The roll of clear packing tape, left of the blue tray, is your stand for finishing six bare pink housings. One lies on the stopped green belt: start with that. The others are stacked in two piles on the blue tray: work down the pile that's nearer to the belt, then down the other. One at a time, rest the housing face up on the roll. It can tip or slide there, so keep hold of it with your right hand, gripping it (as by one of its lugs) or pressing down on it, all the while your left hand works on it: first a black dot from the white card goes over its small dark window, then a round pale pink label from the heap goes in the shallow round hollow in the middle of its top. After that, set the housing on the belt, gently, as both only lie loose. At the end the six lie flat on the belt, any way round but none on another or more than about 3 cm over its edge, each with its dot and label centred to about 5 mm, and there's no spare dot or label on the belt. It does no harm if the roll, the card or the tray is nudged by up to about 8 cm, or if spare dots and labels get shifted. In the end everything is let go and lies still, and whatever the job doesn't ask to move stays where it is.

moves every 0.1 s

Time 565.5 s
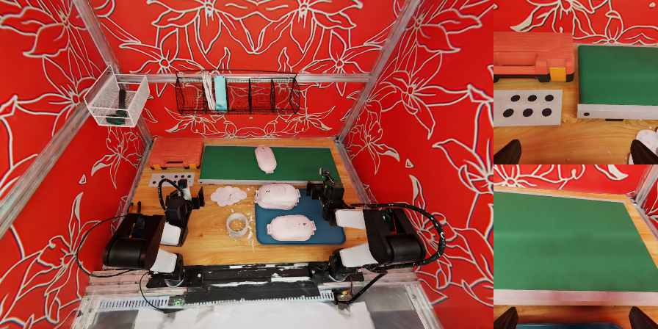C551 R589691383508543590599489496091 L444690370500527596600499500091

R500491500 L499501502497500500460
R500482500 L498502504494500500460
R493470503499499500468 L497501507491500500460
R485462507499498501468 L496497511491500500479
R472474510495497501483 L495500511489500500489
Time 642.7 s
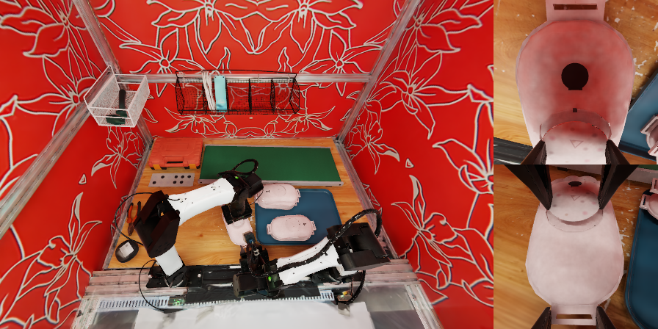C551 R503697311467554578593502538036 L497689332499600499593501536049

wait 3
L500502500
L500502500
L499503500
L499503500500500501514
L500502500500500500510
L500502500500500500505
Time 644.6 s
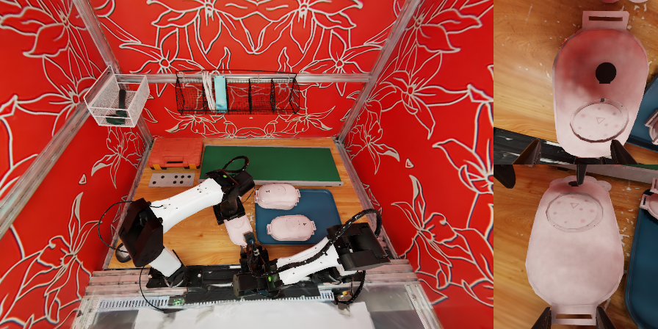C551 R503697311467554578593502538036 L488683330501600500592499538052

R499487502502500501490 L452499490498506503472
R499482502503500502490 L454500490498508503486
R497473504504501503490 L454499491499511502500
R496464507506501503490 L454499492499513502500
R495457509507501505490 L454500492499515502500
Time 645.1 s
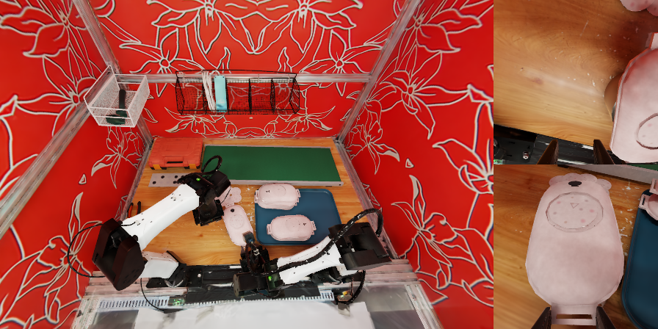C551 R504696311468556577592498539036 L470683327501600501594499534031

R489453519508502507490 L455500492498517502500
R483451529509504509490 L455501491498518502500
R480451532510505511490 L461500492498518502500
R475454537510506512490 L461501491498519502500
R471458540509506513490 L461500492498520502500
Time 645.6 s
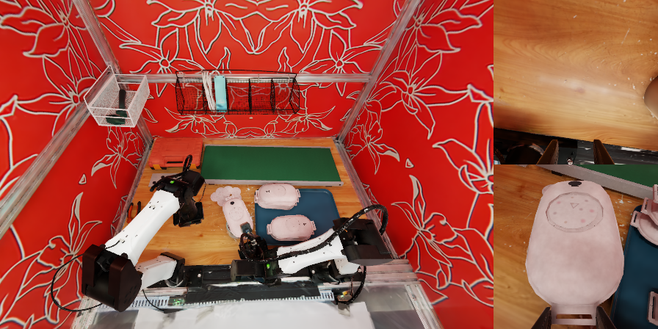C551 R503692319472556578592494538036 L453683325500600501598500522031

R472460536509505514490 L469501493498517502500
R471465538509506513490 L470500493498517502500
R471468540509505511490 L468501493498518501500
R472468535508505511490 L471501494498514501500
R471465541509506512490 L484500495498512501500
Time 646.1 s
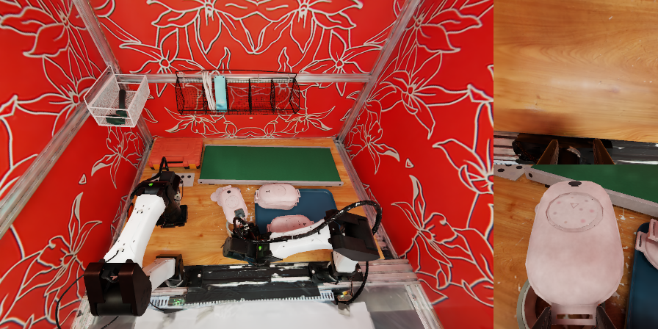C551 R498692331475556579594494535036 L441683323500600501599500512031

R470463543509507512490 L495500496499511501500
R472464538509506513490 L499500497499508500500
R473464542509507512490 L499500498499505500500
R473464543509507512490 L499500498499503500500
R474464539510507512490 L499500498
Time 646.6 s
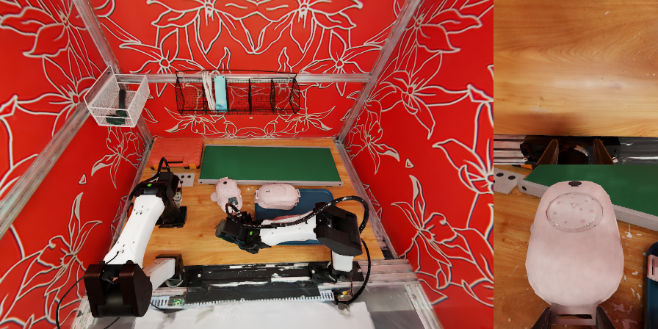C551 R491692344478557579595494531036 L440683323500600501600500503031

R474463543510507512490
R474463545510508511490
R475462541510507511490
R476462544510508511490
R478463545510508510490
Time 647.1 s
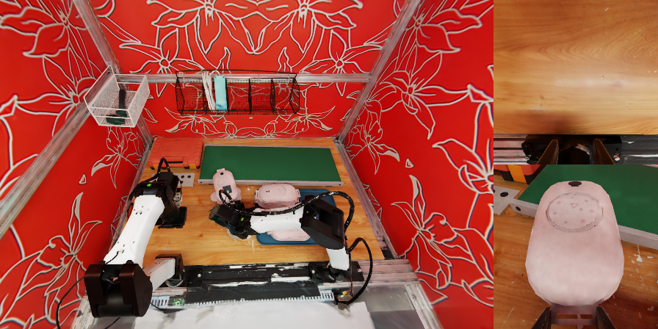C551 R484692356480556580596496527036 L440683322500600500600500502031

R479464540510507510490
R481465543510508509490
R481465545510508508490
R477464550510509508490
R479464551510509508490
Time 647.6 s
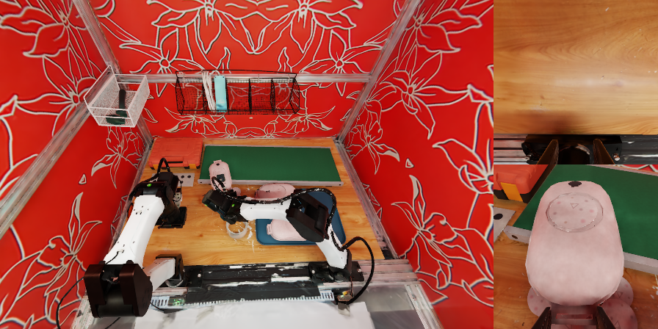C551 R477692370483556581597497523036 L440683322500600500600500502031

R482464548510509507490
R484465545510508507490
R485465542510508506490
R486466540510508506490
R488465538510508506490
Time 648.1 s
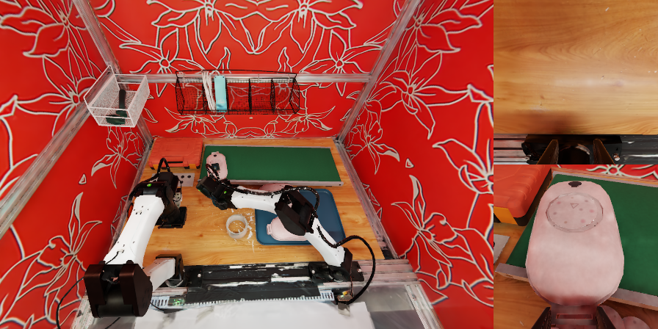C551 R471692384486556582598497518037 L440683322500600500600500502031

R489465537510508506490
R490468536510508506490
R490471536510508506490
R494481530509507506490
R497490525509507505490
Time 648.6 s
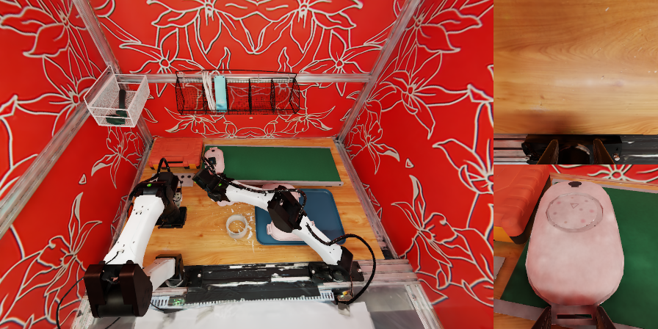C551 R467695393489556582599497515037 L440683322500600500600500502031

R499486518509506505490
R498480514509506506490
R497475512509506507490
R498479510507506507490
R498483508506506507490
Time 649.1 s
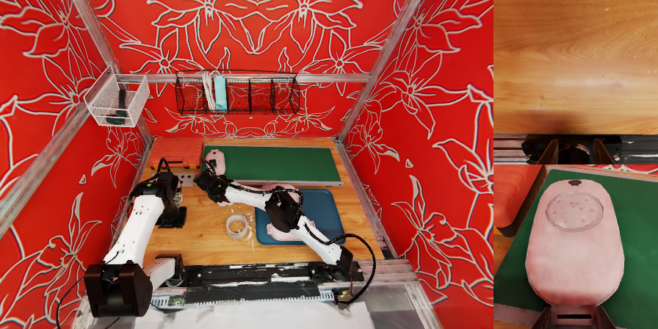C551 R467699393490557582599496515037 L440683322500600500600500502031

R499487507505505506490
R499490506505505506490
R500492505505505505490
R500495504504505504490
R501497504503504503490
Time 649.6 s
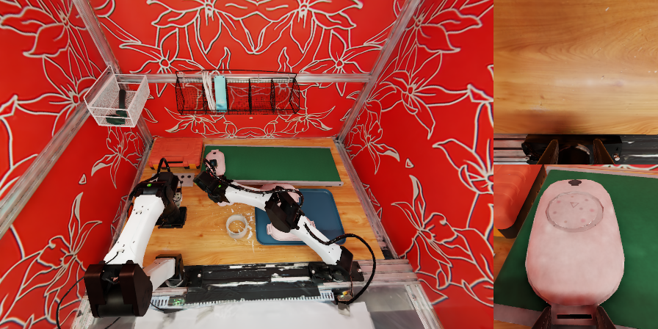C551 R467699393490557581599499513037 L440683322500600500600500502031

R502500503503504502490
R502500503503504502490
R502500503503504501490
R503500504503504501490
R503500504503504501490
R503500504503504501490
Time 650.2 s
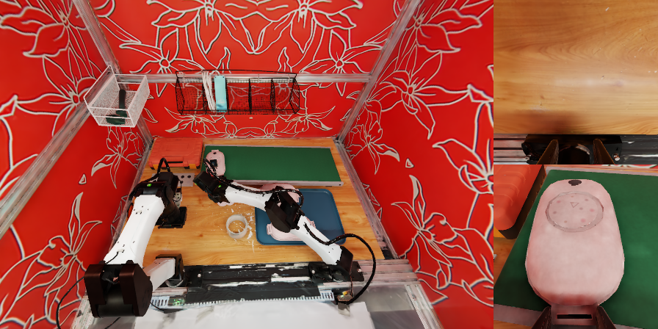C551 R466700393489557581599501512037 L440683322500600500600500502031

R503500504503503500490
R503499504503503500490
R503499503502503500490
R503499502502502500490
R503498502
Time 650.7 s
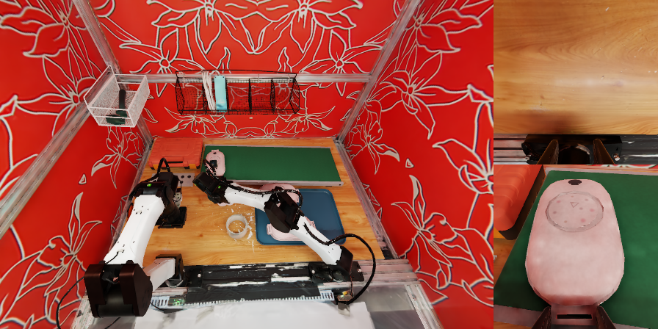C551 R466700393490556582599501511037 L440683322500600500600500502031

R503498502
R503498502
R503498502
R503498502
R503498502
R503498502
R503498502
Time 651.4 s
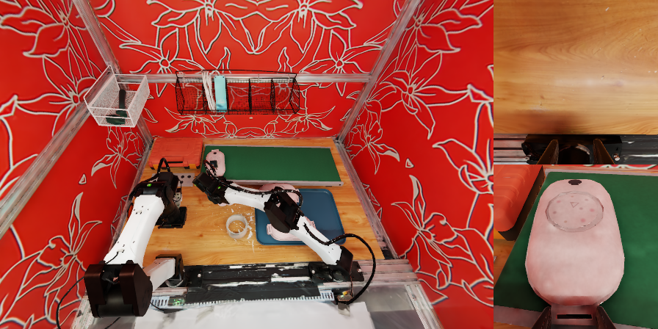C551 R466700393490556583599502511037 L440683322500600500600500502031

R503497502500501499514
R503496502
R502496502500501499519
R496494501500499502509
R493493500501499503505
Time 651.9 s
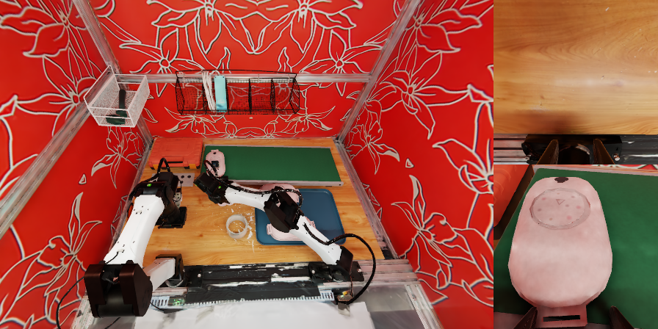C551 R469701394495556583600498508058 L440683322500600500600500502031

R491492499501498504500
R491492500500498504500
R491492500500498504500
R492483490500498504500
R494475479500498503500
R498465481500497503500
R501452484501495503500
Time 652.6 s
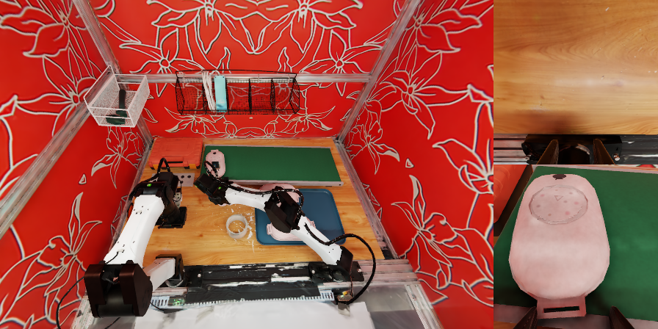C551 R470700392495557582600498508058 L440683322500600500600500502031

R507450490501491503500
R513453495502487504500
R519460498502482505500
R521465503502479506500
R524464507503476507500
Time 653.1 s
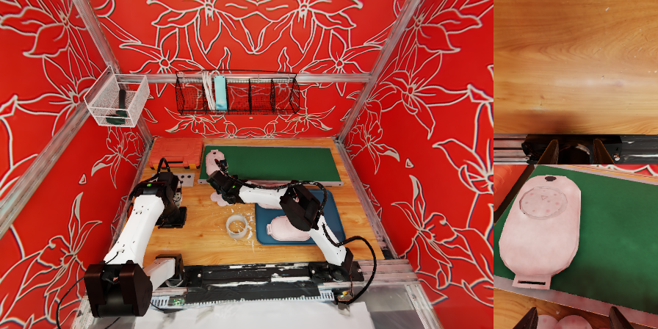C551 R482695388486560579597495522058 L440683322500600500600500502031

R523461507504472508500
R508461503505477509500
R506459501506475510500
R509461500506472509500
R508468495505476507500
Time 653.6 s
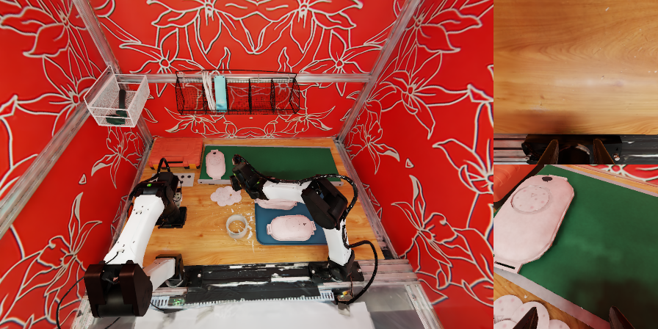C551 R495691390466561572590498544058 L440683322500600500600500502031

R514465498506475507500
R516464497506473508500
R512468493506476507500
R516467493506475507500
R518468490507473507500
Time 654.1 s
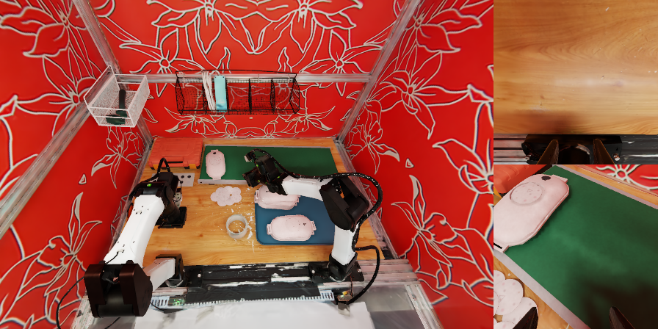C551 R507688392451560563579501561058 L440683322500600500600500502031

R515472486506474506500
R520472486506474506500
R520472484506473506500
R519475480505473505500
R524478477505473504500
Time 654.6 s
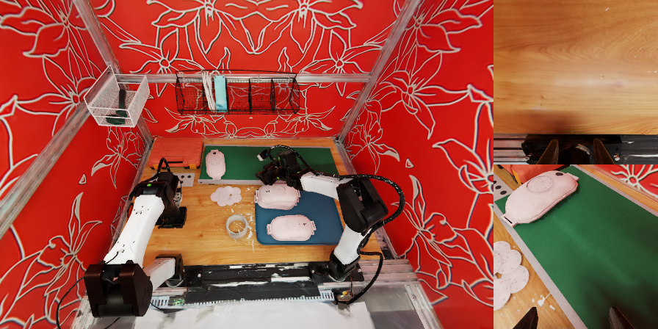C551 R521684391437558552564502576058 L440683322500600500600500502031

R525481473504472504500
R527485470503472504500
R529486468503473504500
R528486465503472504500
R520487466503475504500
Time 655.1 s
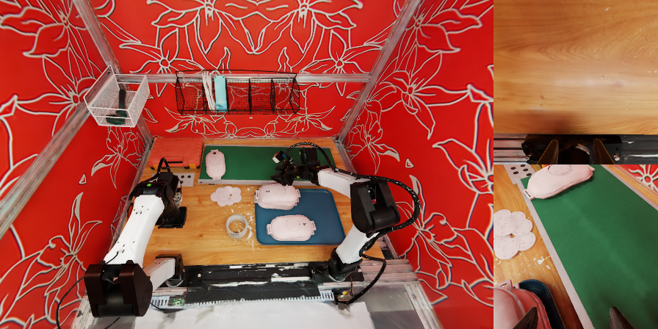C551 R537684386427558537546502589058 L440683322500600500600500502031

R517486468503477505500 L498504515
R515483470504477505500 L497507529502500500500
R510480475504480506500 L497508530
R509479480504483506500 L497508537505501501500
R506482480503484506500 L496507542506502501500
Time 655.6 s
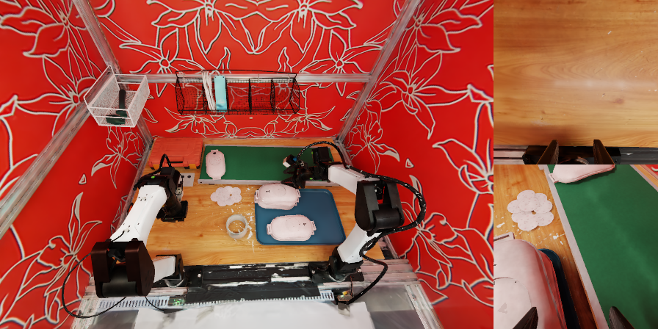C551 R547683381423558525531500595058 L439686330500600498600500504031

R507485480502485506500 L495509547506502501500
R504488483501488506500 L495508539506502501500
R504490483500488507500 L495508539506502501500
R504489482500488507500 L495508541506502501500
R507488484500488507500 L494510547506502501500
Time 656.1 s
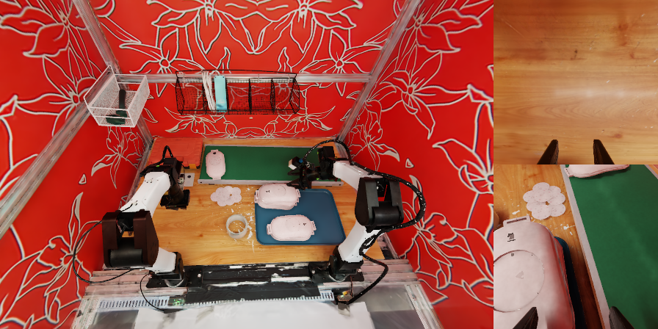C551 R552683378421559517521500598058 L437690345500600502600500504031

R505487485501490507500 L495508538506502501500
R504487484500490507500 L495508538506502501500
R504487483500490507500 L495508541505502501500
R506486484500490507500 L495510547505502501500
R503486486500492508500 L496509538505502501500
